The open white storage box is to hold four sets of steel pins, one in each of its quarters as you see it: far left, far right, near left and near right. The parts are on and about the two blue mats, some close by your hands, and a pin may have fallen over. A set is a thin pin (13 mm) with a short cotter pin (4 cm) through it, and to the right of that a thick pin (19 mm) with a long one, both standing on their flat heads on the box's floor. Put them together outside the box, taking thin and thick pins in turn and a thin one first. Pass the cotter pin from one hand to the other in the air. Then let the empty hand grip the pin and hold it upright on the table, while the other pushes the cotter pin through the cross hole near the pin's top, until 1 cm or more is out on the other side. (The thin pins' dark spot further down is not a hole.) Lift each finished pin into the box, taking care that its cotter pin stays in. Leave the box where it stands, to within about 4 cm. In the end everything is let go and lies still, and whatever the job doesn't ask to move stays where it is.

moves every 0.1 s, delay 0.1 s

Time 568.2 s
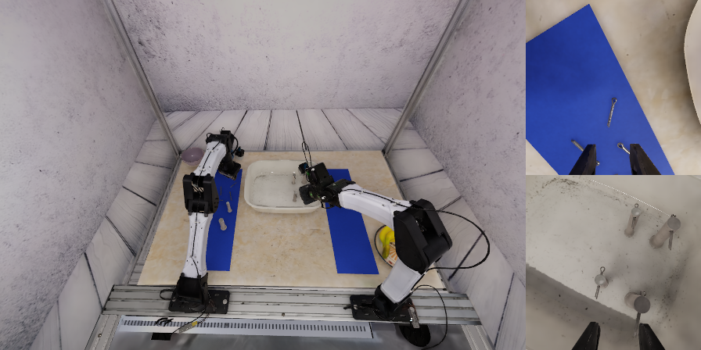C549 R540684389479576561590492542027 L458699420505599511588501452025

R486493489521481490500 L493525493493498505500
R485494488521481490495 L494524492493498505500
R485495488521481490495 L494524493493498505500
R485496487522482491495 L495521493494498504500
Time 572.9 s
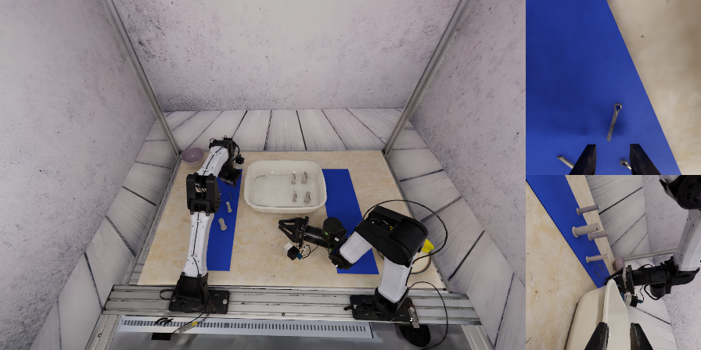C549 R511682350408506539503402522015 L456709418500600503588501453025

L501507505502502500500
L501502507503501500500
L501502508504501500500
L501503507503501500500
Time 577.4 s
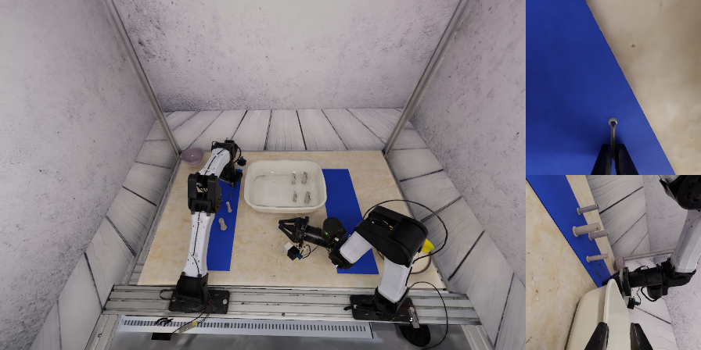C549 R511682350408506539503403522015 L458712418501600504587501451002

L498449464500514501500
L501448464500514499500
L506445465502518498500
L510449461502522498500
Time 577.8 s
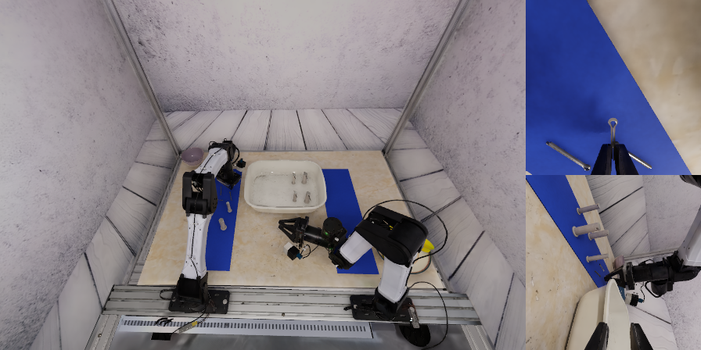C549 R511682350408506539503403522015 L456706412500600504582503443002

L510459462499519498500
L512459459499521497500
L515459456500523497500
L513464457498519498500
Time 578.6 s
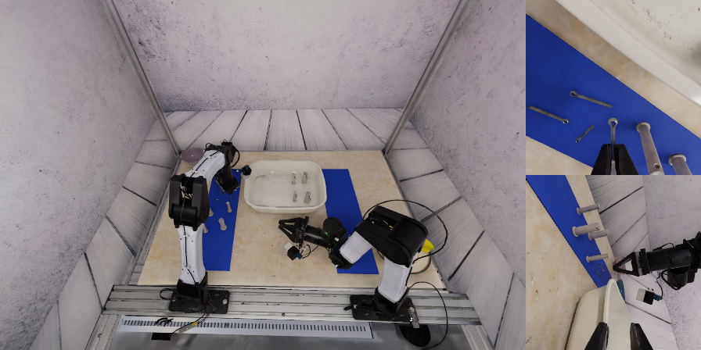C549 R511682350408506539503403522015 L459695395500600505555504417002

L518469451498523496500
L516473455497519496500
L519473452497521495500
L520474449497522495500
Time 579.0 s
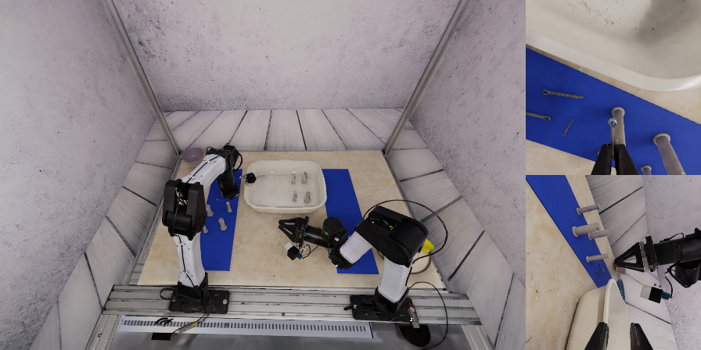C549 R511682350408506539503403522015 L462691387500600505538504408002

L517477451497519495500
L519476450497520495500
L520477448497522495500
L517480451496518495500
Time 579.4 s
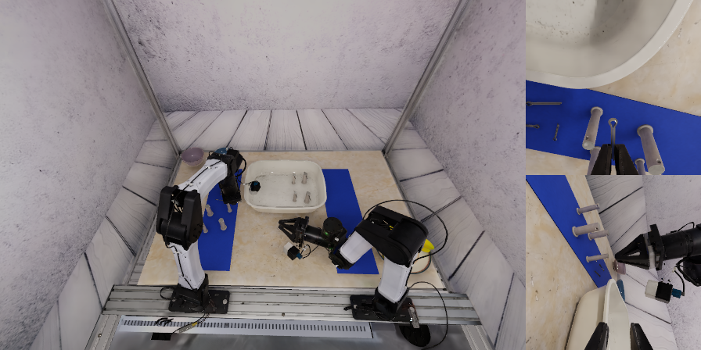C549 R511682350408506539503403522015 L466689377501600504520504402002

L519480448496520495500
L518479445496521495500
L515481449496518496500
R486501499503497499500 L517480446496520496500
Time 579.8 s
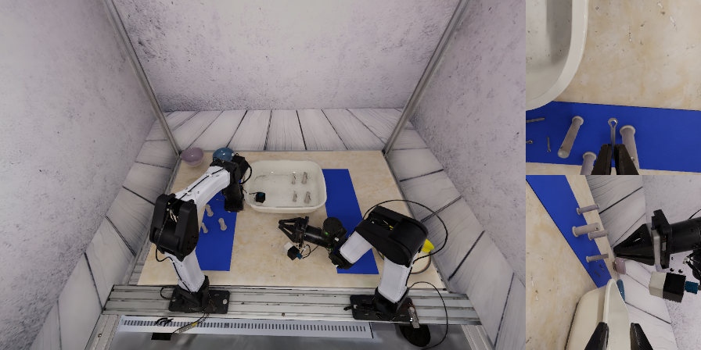C549 R511682350408506539503403522015 L471687368502600504501504400002

R472501497507494499500 L516481444495520496500
R472504498507494498500 L513484446494518496500
R469513494508493496500 L507484457494512497500
R472516495508493495500 L501486468494506497500
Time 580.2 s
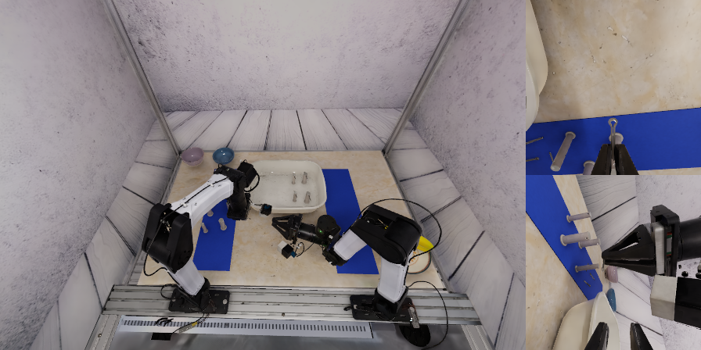C549 R504679351406502535504401516015 L477685359504600504482505402002

R470514495508493496500 L498489473493503497500
R479512495506495496500 L497489474493502497500
R483514494505495496500 L497489474493501498500
R485515494504495495500 L498489473493501498500
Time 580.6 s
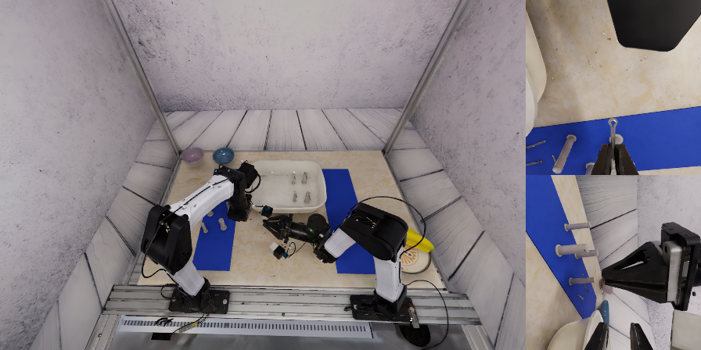C549 R497679351405500530503400509015 L478685358505600504479505402002

R484517495504495495500 L497490476494501498500
R485517494503496495500 L497492481495500499500
R487518494502496495500 L497497486496500500500
R488519495502496495500 L498501492497500501500
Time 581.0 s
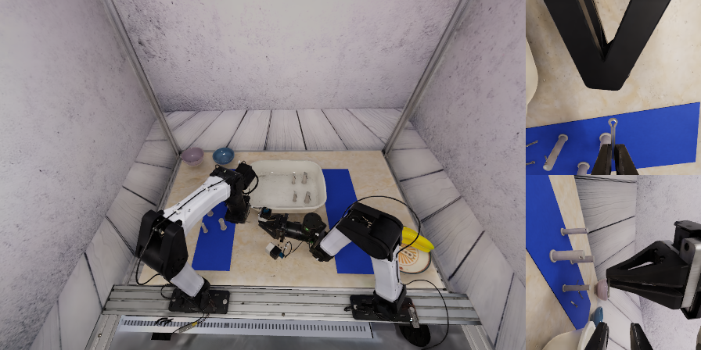C549 R493679350404498526503400504015 L477681353507600501479502402002

R488518495502496495500 L499502496
R488519495502497495500
R490518494501497495500
R493519495500498495500
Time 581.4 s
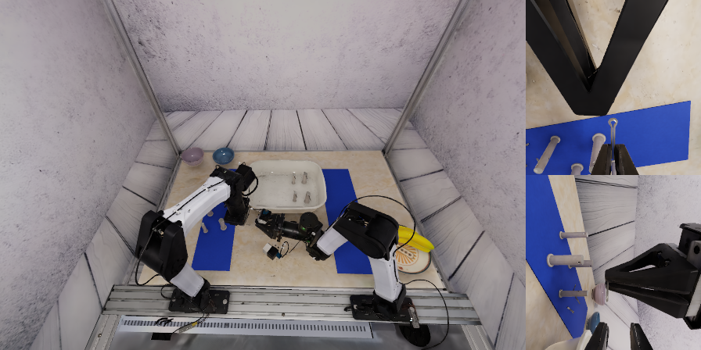C549 R490679350403498524503400501015 L477682351507600498478500402002

R496518496500498495500
R497519496499499495500 L500500502
R497518496499499495500
R497518497499499495500
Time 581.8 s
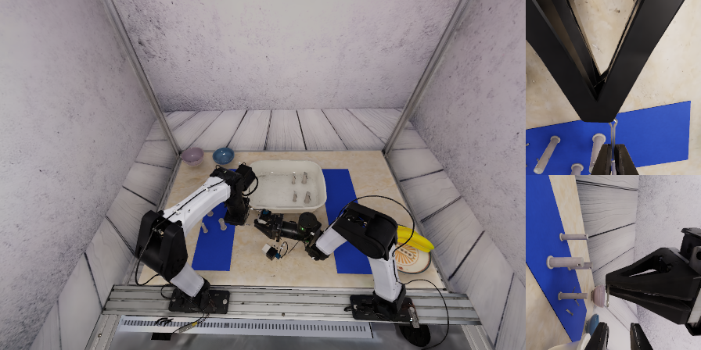C549 R489679350403498523502400500015 L477682351507600498478500402002

R498516497499499496500
R499510498
R499503499
hold
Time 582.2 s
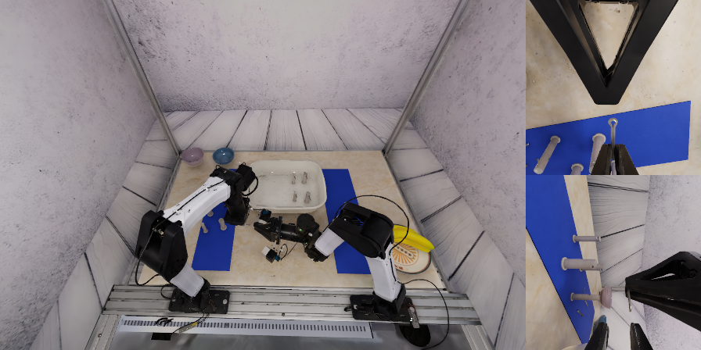C549 R488684349403502523498400501015 L477682351507600498478500402002

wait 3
R499497500
R499495499
R498493499
R498491498
R495490500
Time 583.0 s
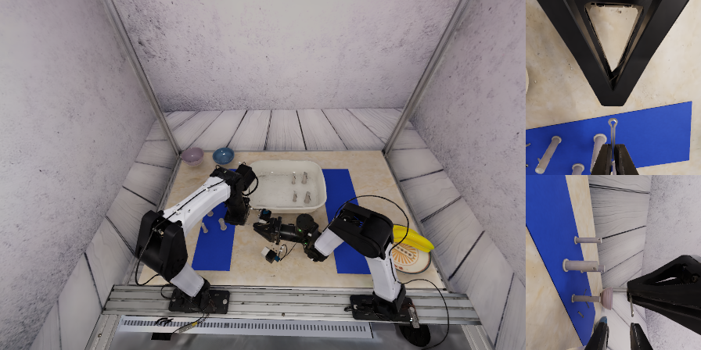C549 R488684349402503522497400502015 L477682351507600499478500402002

R493489502
R493488504
R493490504
R493493504
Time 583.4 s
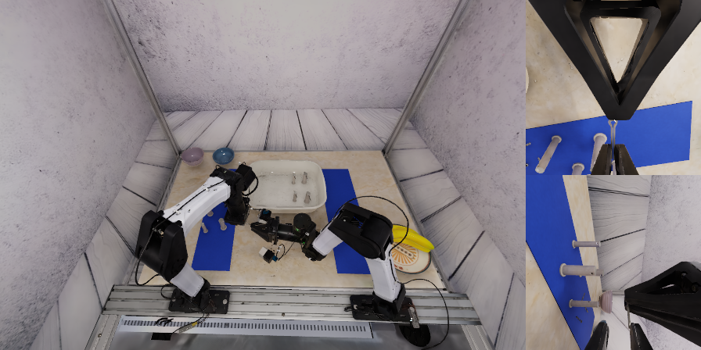C549 R485683348402503520497400501015 L477682351507600499478500402002

R492495504
R494497505
R496500505
R498503505499503499500
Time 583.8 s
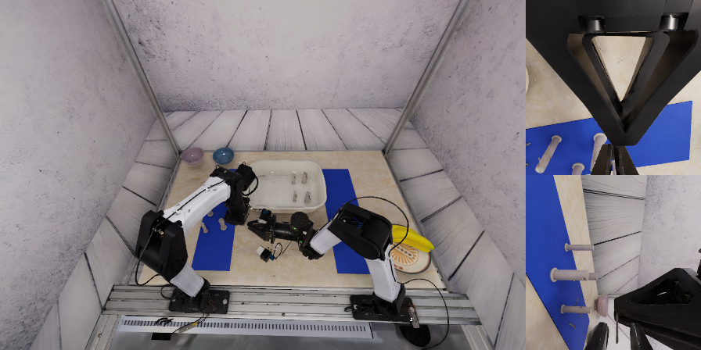C549 R483681348402501519499400500015 L477682351506600499478500402002

R499504505499503499500
R500504505499503499500
R501503505499503499500
R501503505
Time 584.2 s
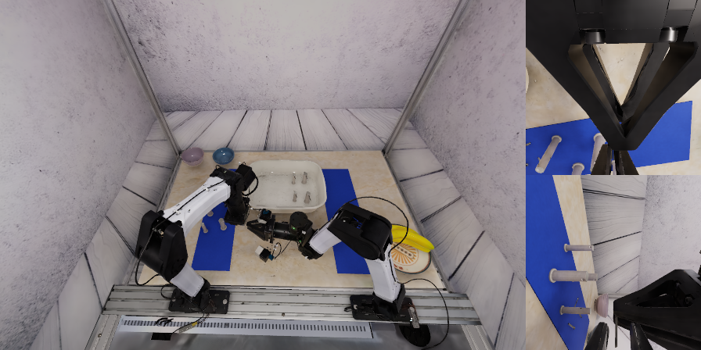C549 R482681348402502519499400500015 L477682351506600499478500402002

R501503504
R501502504
R501502503
hold
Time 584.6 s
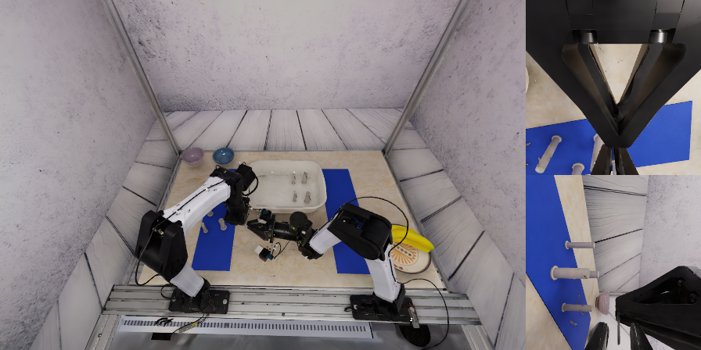C549 R482681349402502521498400501015 L477682351506600499478500402002

hold
hold
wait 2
R500500500500500500495
R500500500500500500495
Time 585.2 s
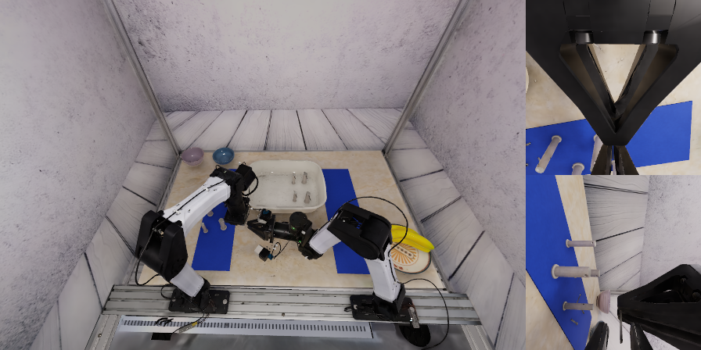C549 R482682350402502522498400501014 L477682351506600499478500402002

R500500499500500500495
R500500500500500500495
R500500500500500500495
R500500500500500500495
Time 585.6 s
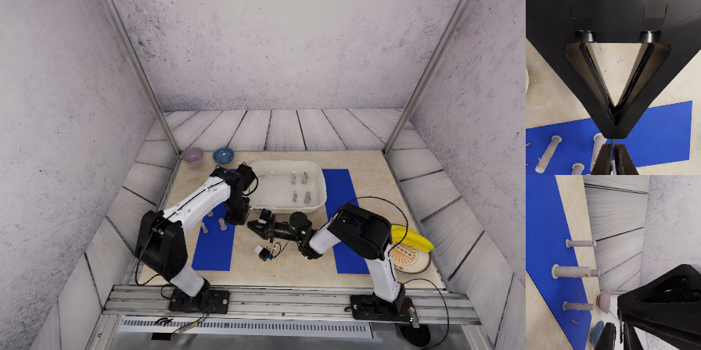C549 R482682350402502522498400501003 L477682351506600499478500402002

hold
hold
hold
R500500500500500500507
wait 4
L500500500500500500514
L500500500500500500513
L500500500500500500508
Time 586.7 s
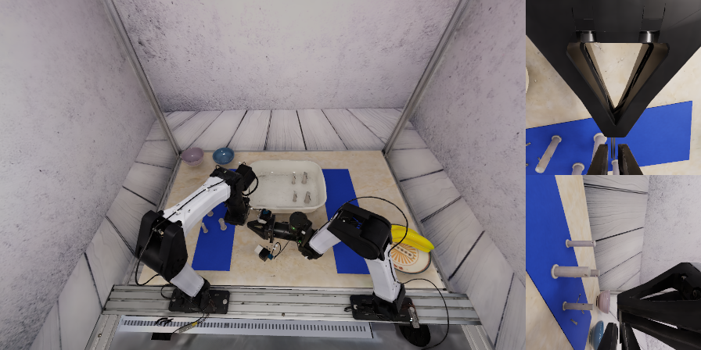C549 R482682350402502522498400501002 L477682351506600499478500402011

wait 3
L499495500
L497490501
L495483501
L494478501
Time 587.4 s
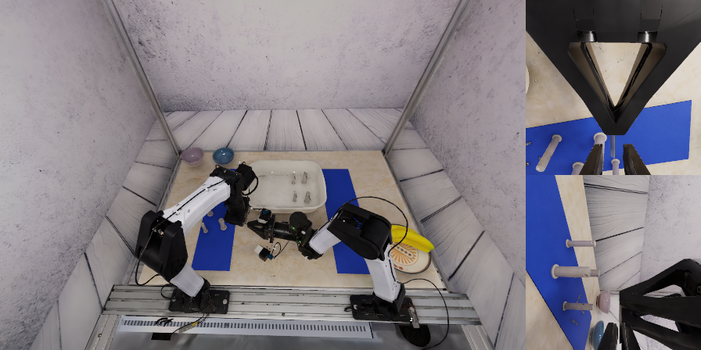C549 R482682350402502522498400501002 L477681352507600499479500402015

L488479504500493497505
L482481507501487495505
L479485511501481492507
L483486514503479490505
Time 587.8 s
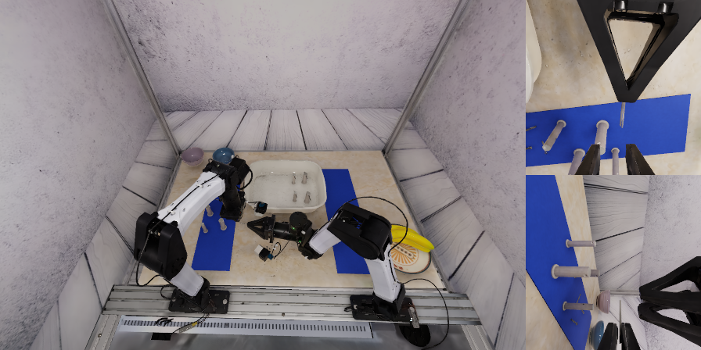C549 R482682350402502522498400501002 L473676354508600501487502401020

L487490519504478488507
L490495523505478488505
L492500527505477487507
L492505528505477487505
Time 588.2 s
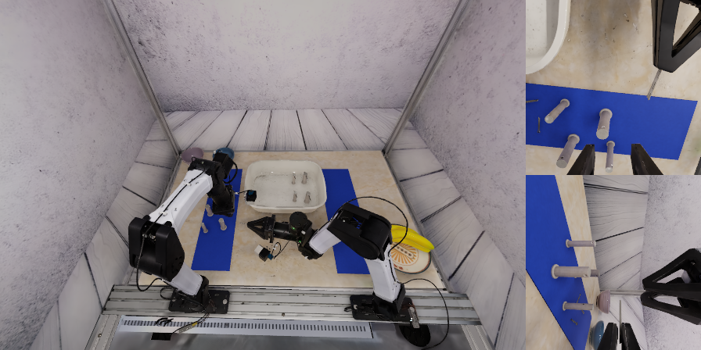C549 R482682350402502522498400501002 L466674360515599507511505401028

L493510529505477487505
L494514531505477487500
L495517533505477487500
L495519535505476487500
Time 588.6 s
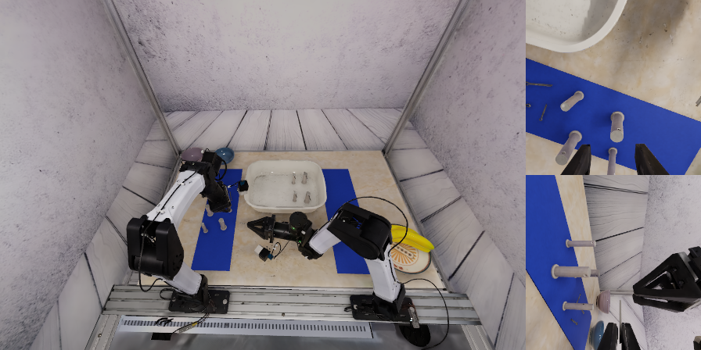C549 R482682350402502522498400501002 L462677367522596515535507406033

L496522535505476487500
L497522535505477488500
L499516528505483490500
L500514525505484491500
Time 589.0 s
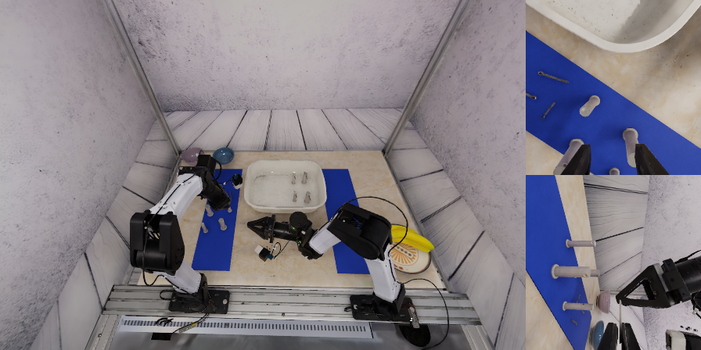C549 R482682350402502522498400501002 L459684375526594523556505417033

L500513522505486491500
L499514520504486491500
L499512518503488492500
L500511515503490493500
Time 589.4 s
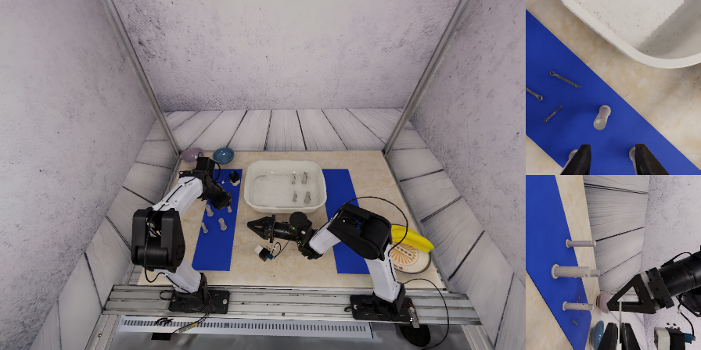C549 R482682350402502522498400501002 L458687380527591530568504426033

L501510513503491494500
L501511510503491494500
L500511510503491494500
L500511510503491494500
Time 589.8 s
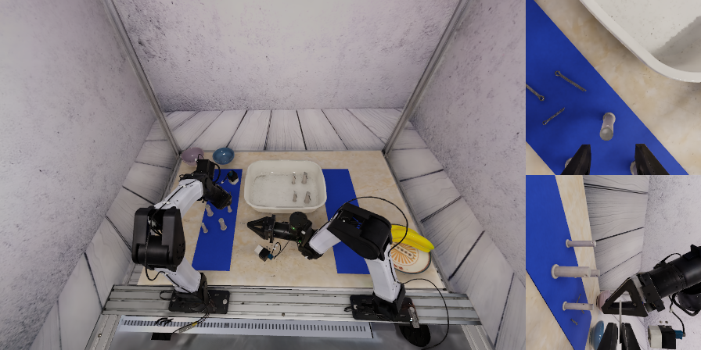C549 R482682350402502522498400501002 L458690382528590534574502433033

L500509511503492495500
L500506509503494496500
L500504508503496497500
L500503506502498497500
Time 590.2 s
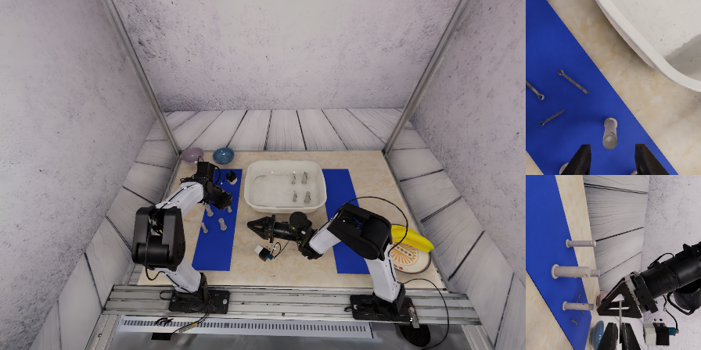C549 R482682350402502522498400501002 L458692383528588537579501438033

L500503505
L500503504
L501503503
L501503502
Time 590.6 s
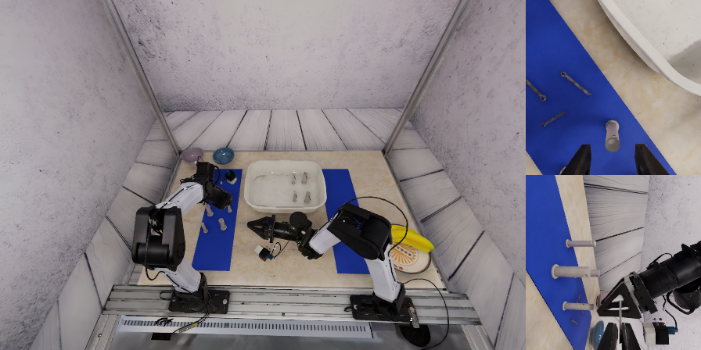C549 R482682350402502522498400501002 L458692384528588539580501440033

L501502502
hold
hold
hold
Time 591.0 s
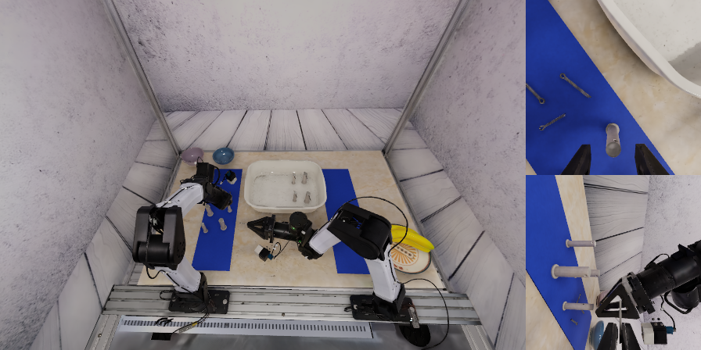C549 R482682350402502522498400501002 L458693385530587539580500440033

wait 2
L499501499500508501500
L499503498500516501500
L499504498500522501500
L500501498501526501500
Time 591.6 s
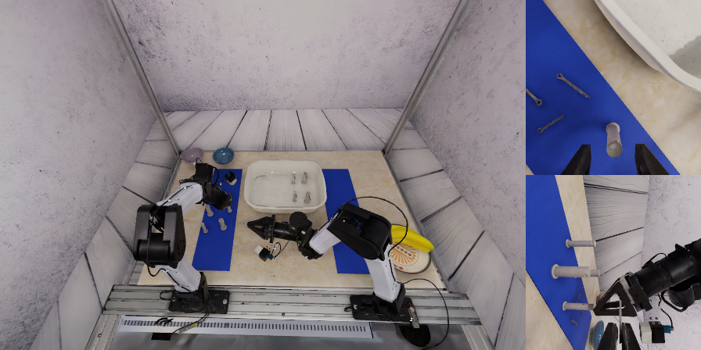C549 R482682350402502522498400501002 L457695384532588536576499435033

L502498499502529500500
L503497497502530500500
L504502497501523500500
L505505495500516500500
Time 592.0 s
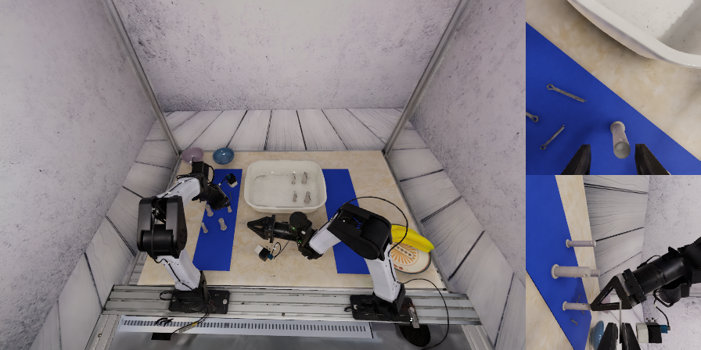C549 R482682350402502522498400501002 L456696385539587528559500419033

L504506495500509499500
L503503497500506499500
L503504497500504499500
L502507497500503499500
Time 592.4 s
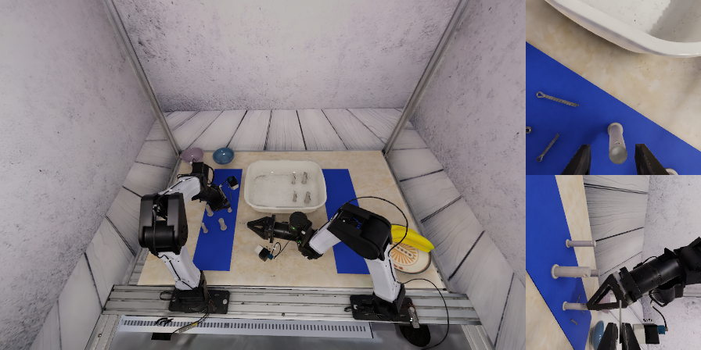C549 R482682350402502522498400501002 L457698384542587525551500414033

L502509497
L502509497
L502507498
L502504498
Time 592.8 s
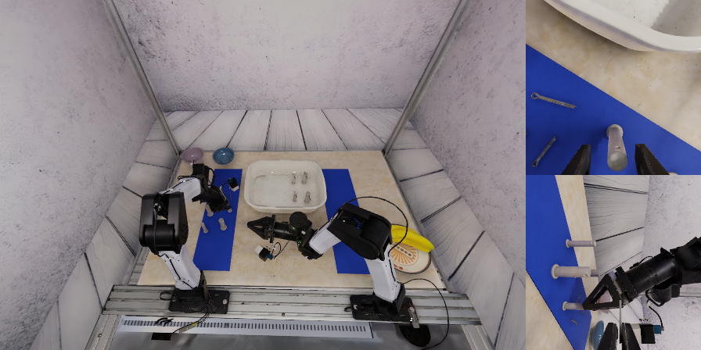C549 R482682350402502522498400501002 L457700384542587525551500414033

L502503497
L502502496
L502502496
L502502496
